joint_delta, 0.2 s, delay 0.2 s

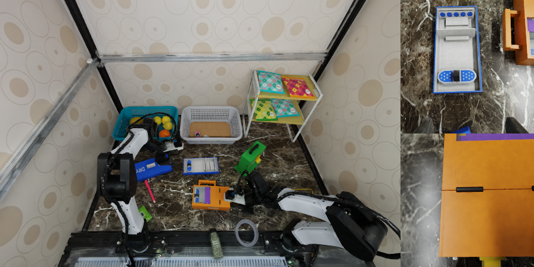R joints 38 74 21 -8 -29 -42, 148 -88 25, 3 64 -77, 100 -5 0, 0. L joints -2 105 81 -65 40 88, 341 185 129, -1 -64 -77, -100 -1 2, 65. Camera -122 65 875, 64 0 -77, 0 -100 0

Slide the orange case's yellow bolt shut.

R460546545478487455500 L500500500500500500501
